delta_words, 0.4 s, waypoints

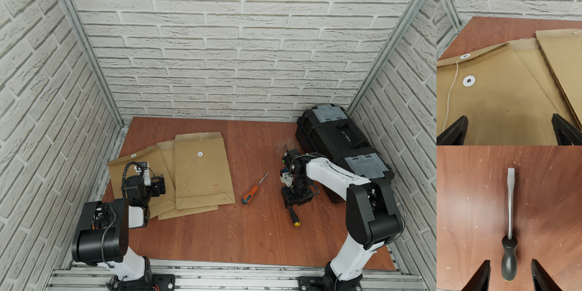R 299 841 390, 3 99 -12, 97 0 24, 46. L -271 830 497, -6 46 89, 100 0 6, 94. Camera 889, 1 78 63, 100 -1 0

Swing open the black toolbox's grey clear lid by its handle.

R right 83 up 129 away 71 tipaway 28 cw 5 tipleft 5 open 5 L right 0
